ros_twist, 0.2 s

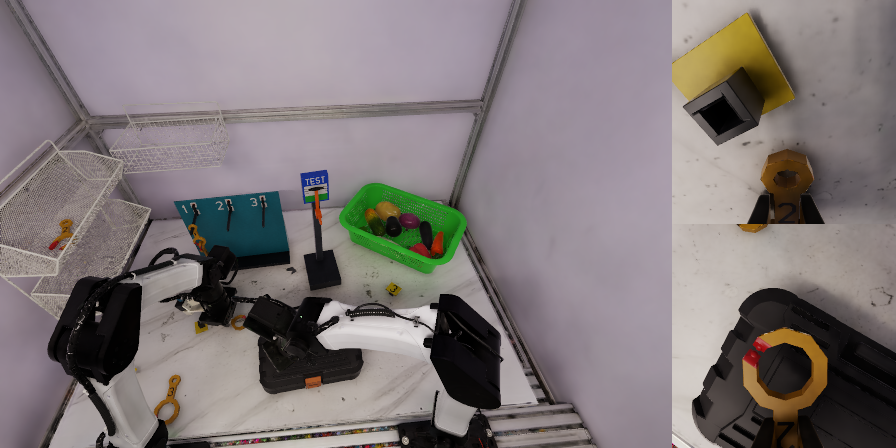R 182 34 108, 29 27 -92, 59 -81 -5, 12. L 316 211 13, 0 0 -100, 98 -19 0, 14. Camera -126 -65 822, 69 -5 -72, -8 -100 -1

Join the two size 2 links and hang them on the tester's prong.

right_twist: {linear: {x: 0.000, y: 0.000, z: 0.000}, angular: {x: 0.00, y: 0.00, z: 0.00}}
right_gripper: {position: 0.000}
left_twist: {linear: {x: -0.002, y: -0.002, z: 0.016}, angular: {x: -0.01, y: -0.01, z: -0.02}}
left_gripper: {position: 0.000}
